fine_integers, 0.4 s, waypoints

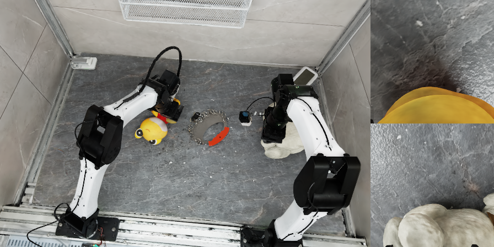R 348 -282 132, 3 0 -100, 99 -16 3, 65. L 456 91 31, 23 -9 -97, -34 -94 0, 92. Camera -47 -12 924, 46 2 -89, 8 -100 1
34842,-28205,13211,23777,20170,361,6475,45590,9098,3097,30273,-5261,3716,9235

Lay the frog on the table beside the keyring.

34203,-28235,18996,23850,20370,63,6588,44535,9441,7302,30254,-5342,3741,9342
